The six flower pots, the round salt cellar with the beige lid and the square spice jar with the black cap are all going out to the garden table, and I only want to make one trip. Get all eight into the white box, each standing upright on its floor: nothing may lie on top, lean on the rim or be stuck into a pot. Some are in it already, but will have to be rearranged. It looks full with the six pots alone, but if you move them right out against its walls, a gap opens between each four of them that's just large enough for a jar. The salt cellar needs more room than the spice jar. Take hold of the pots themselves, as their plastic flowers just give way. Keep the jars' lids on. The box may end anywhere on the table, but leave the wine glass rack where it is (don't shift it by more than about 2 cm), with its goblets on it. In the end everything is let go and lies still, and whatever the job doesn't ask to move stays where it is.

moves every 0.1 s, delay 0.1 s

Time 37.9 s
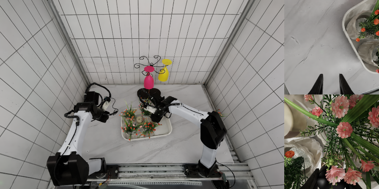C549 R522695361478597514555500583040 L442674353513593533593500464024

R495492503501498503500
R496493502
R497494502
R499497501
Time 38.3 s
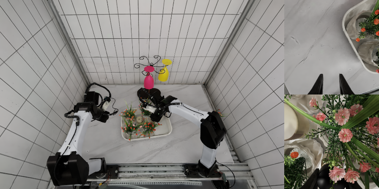C549 R521694361477596514554500584040 L442675353513593533593500464024

hold
hold
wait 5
R500502501500501500490
R499505501
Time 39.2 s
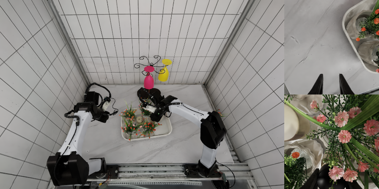C549 R520693361476596514554501584040 L442675353512594533593500464024

R499507502
R500510502500501501490
R500514501
R502514500
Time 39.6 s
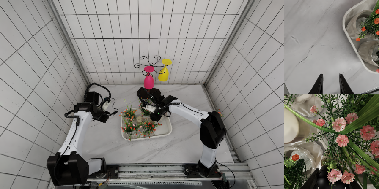C549 R520693362475595516554500584040 L442675353512594533593500464024

R502515498
R501516498
R502518498
R502519497
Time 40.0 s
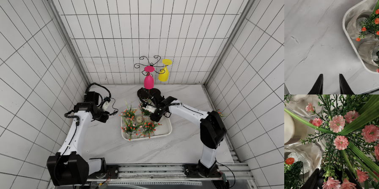C549 R520696363474595516554500584040 L442675353512594533593500464024

R502520498
R502518498
R502518497
R500500500500500500490
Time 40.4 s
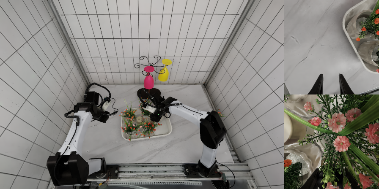C549 R520696363474595516554500584040 L442675353512594533593500464024

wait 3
R500501500500500500521
R500501500500500500521
R500501500500500500515
hold
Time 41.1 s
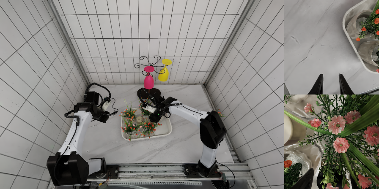C549 R519696363473595517554500584059 L442675353512594533593500464024

R501501499
R501501499
R506487496
R510472493
R523458491499500499500
R535449490498500499500
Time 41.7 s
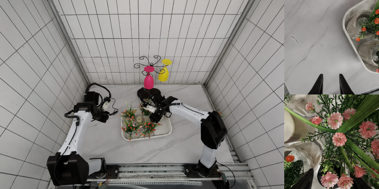C549 R521693363473595517554500584059 L442675353512594533593500464024

R559461489495501497500
R577479487491501494500
R588495485488501492500
R590504482485499492500
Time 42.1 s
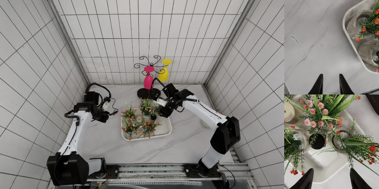C549 R543677364475595518559501580059 L442675353512594533593500464024

R588510479484498492500
R585512479485496493500
R583515478485496494500
R581517477485495495500
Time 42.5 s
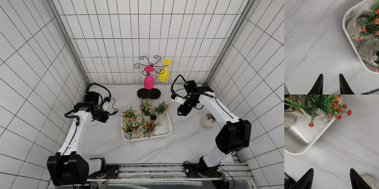C549 R569679364481598511564504577059 L442675353512594533593500464024

R579522479485495496500
R578527480484494496500
R578532482483494495500
R578531485484494495500
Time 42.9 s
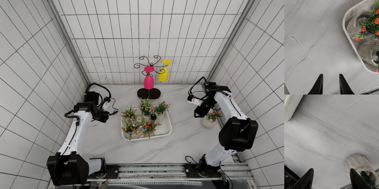C549 R597683361484599502566509574059 L442675353512594533593500464024

R568524487487494496500
R557519488488494496500
R531513488490494498500
R512508488491494499500
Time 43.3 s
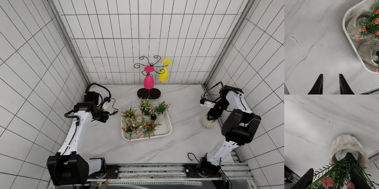C549 R621690360489599495568511573059 L442675353512594533593500464024

R499505488492495501500
R497505488492497501500
R497505489492498501500
R497505489492498501500
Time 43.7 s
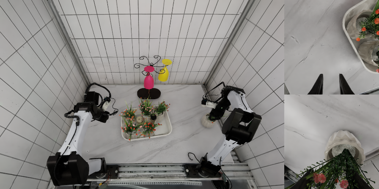C549 R623691360490599493565512575059 L442675353512594533593500464024

R497505490493499501500
R497503493495499501500
R497501496
R498501498
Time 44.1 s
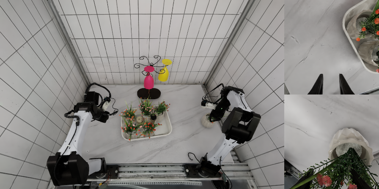C549 R622692357489599487564517575059 L442675353512594533593500464024

hold
hold
hold
R497508501501500500495
R494515501501500500495
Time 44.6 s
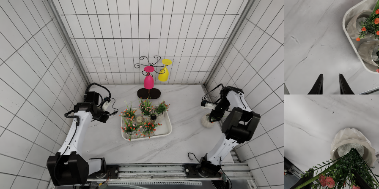C549 R622692357489598486564517575058 L442675353512594533593500464024

R492524500501500500490
R492528500501501500490
R496524502502502499490
R499520505503502499490
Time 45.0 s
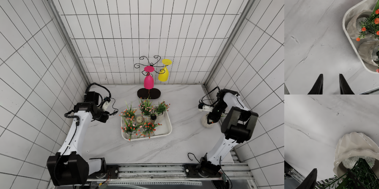C549 R619698355488598484562520576046 L442675353512594533593500464024

R501514506504503499490
R501510504503503499490
R500507503502503500490
R500505502501503500490
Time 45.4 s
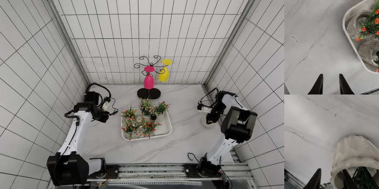C549 R619702356490598486562517576030 L442675353512594533593500464024

R499504501501502500490
R499504500501502500490
R499504500500502500490
R499502500500502500490
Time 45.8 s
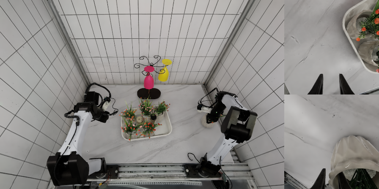C549 R619703356490598486563517575016 L442675353512594533593500464024

R498484501501501500492
R496468500500500500494
R474455495500499501495
R454445492501499500495
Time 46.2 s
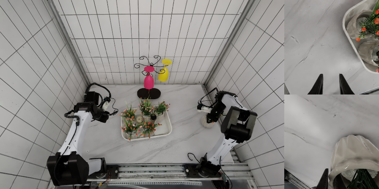C549 R618700356489598485564518574010 L442675353512594533593500464024

R432445484501499500495
R422444480502500501505
R420448478
R422454476500504502500
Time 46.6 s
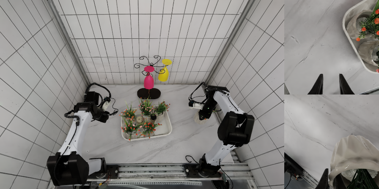C549 R594685354492599486559516579010 L442675353512594533593500464024

R422461477500505501500
R421465479501505501500
R419472480502506501500
R419477480502507502500
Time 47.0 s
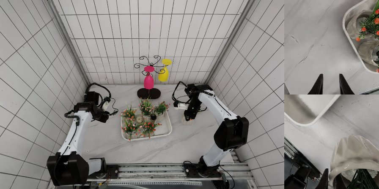C549 R570679349493598484556517581010 L442675353512594533593500464024

R419483482502507502500
R419488484501508502500
R426500489501507501500
R434508491501507501500
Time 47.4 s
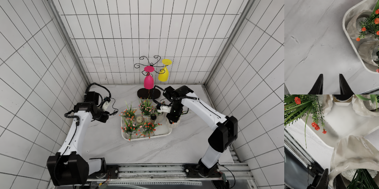C549 R542676342493599485555516582010 L442675353512594533593500464024

R460505498502507502500
R479498505503507503500
R493490508504506504500
R497488509505504504500
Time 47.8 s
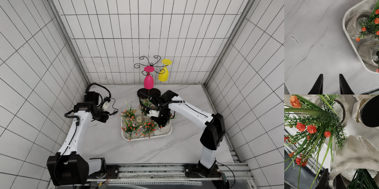C549 R529681339495598482558517580010 L442675353512594533593500464024

R498488509504503504500
R498489509504502504500
R498489507504501503500
R499492504503500502500
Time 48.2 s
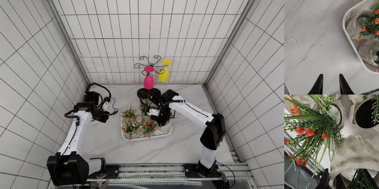C549 R529680340493599484560517578010 L442675353512594533593500464024

R499494501
R500496500
R500496500
R501497499
R501497499
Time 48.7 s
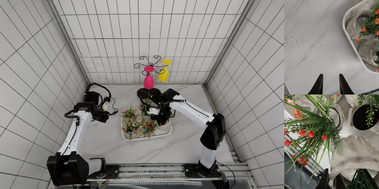C549 R528679341492599486560516579010 L442675353512594533593500464024

R501498500
hold
hold
hold
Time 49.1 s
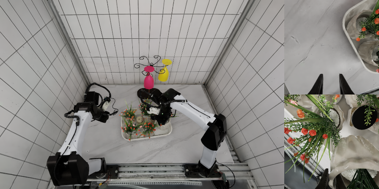C549 R528678341491599487560516579010 L442675353512594533593500464024

R501504500500500500490
R501507500
R501510500
R501513499
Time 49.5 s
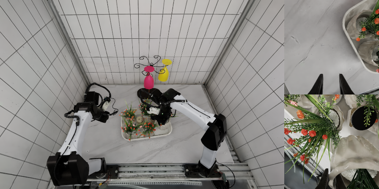C549 R528678341491599487560516579010 L442675353512594533593500464024

R501514499
R501514499
R501513499
R501513499
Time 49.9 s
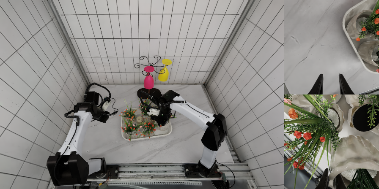C549 R529681341491599487560516579010 L442675353512594533593500464024

R501512499
R501513499
R501513499
R501513499
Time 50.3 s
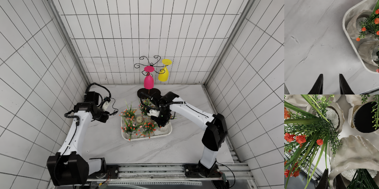C549 R529684341491599487560516579010 L442675353512594533593500464024

R501513500
R501513499
R501513499
R502514499
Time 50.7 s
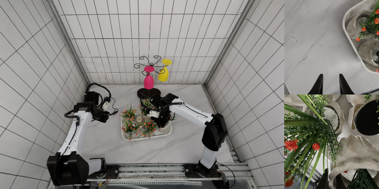C549 R529687341491599487560516579010 L442675353512594533593500464024

R501513499
R502513499
R501513499
R502514499
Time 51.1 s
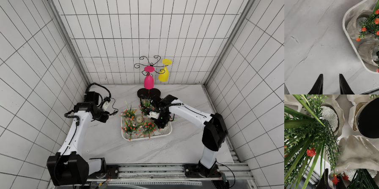C549 R529690341491599487560516579010 L442675353512594533593500464024

R502513499
R502513499
R502513499
R502514499
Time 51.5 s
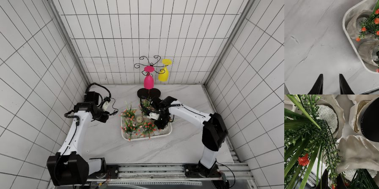C549 R529693341491599487560516579010 L442675353512594533593500464024

R502514499
R502514499
R502515499
R502515499
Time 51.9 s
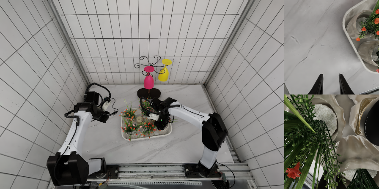C549 R529695341490599487559516579010 L442675353512594533593500464024

R502516499
R502516499
R502517498
R502518498
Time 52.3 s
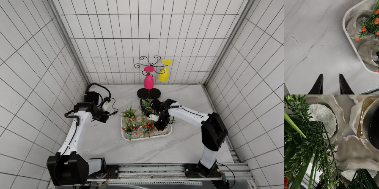C549 R529698341490599488559516579010 L442675353512594533593500464024

R502519498
R502519498
R502520498
R502520498498500498491
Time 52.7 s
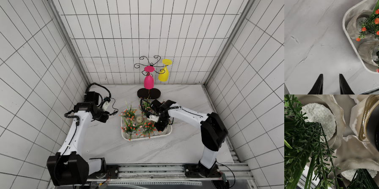C549 R529700341489599489559516579010 L442675353512594533593500464024

R503521498497500498491
R503522497497500498491
R503524497497500497491
R504526496497500497491
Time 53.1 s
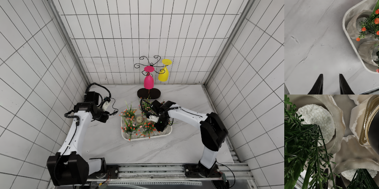C549 R528702341488599489559515579010 L442675353512594533593500464024

R503526497497500497491
R504529496496500497491
R500500500500500500491
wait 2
R499501501
R499501501500500500515
R499501501500500500515
R499501501500500500513
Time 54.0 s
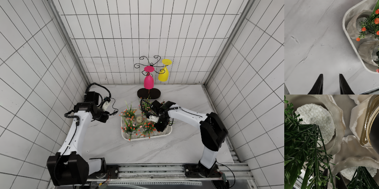C549 R528702342488599490559515579017 L442675353512594533593500464024

R500502500
R501503499
R501503499
R501489499
R501476499
R501462499
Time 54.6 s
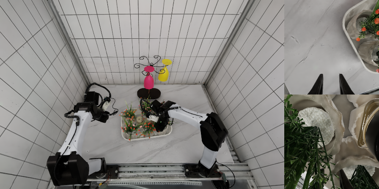C549 R527699343488599491559515579024 L442675353512594533593500464024

R503455497
R526457498503507500500
R548463501506514500500
R572472507511522501500
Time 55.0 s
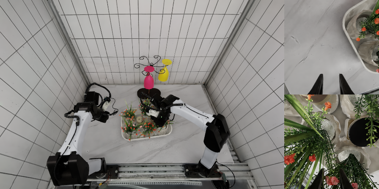C549 R528686345484599496560514579024 L442675353512594533593500464024

R581481513513526502500
R581489516515528502500
R576490520517527503500
R562492520516523503500
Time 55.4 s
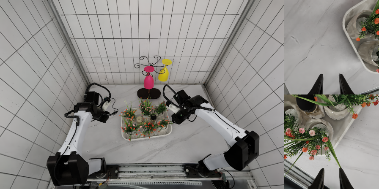C549 R559677348483597518583504556024 L442675353512594533593500464024

R550494519514518503500
R527499513508510502500
R510504508504503501500
R500506505
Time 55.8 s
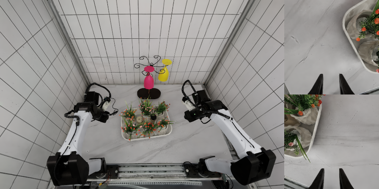C549 R572674352485593533592501540024 L442675353512594533593500464024

R498506502
R498506501
R499506501
R499505501
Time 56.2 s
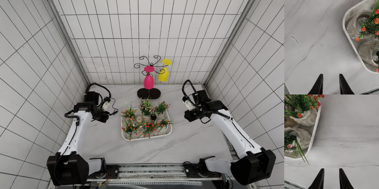C549 R572674352485593533592501540024 L442675353512594533593500464024

R499503501
R498502501
R499502500
R499502499
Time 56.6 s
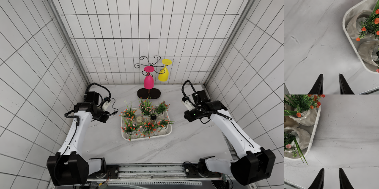C549 R572675353485593534591500541024 L442675353512594533593500464024

R499502499
hold
hold
hold
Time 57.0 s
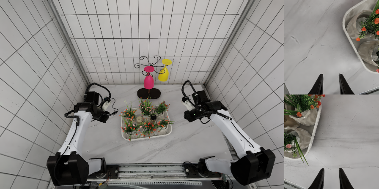C549 R572675353484593533591501541024 L442675353512594533593500464024

hold
hold
hold
hold
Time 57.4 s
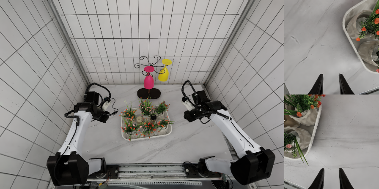C549 R572675353484593533591501541024 L442675353512594533593500464024

hold
hold
hold
hold
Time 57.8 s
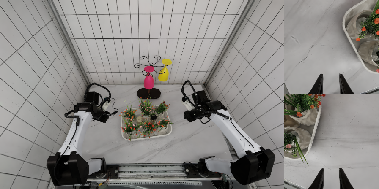C549 R572675353484593533591501541024 L442675353512594533593500464024

hold
hold
hold
hold
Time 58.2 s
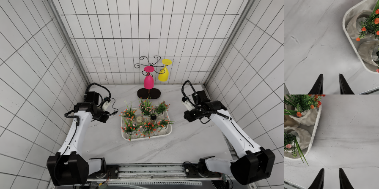C549 R572675353484593533591501541024 L442675353512594533593500464024

done
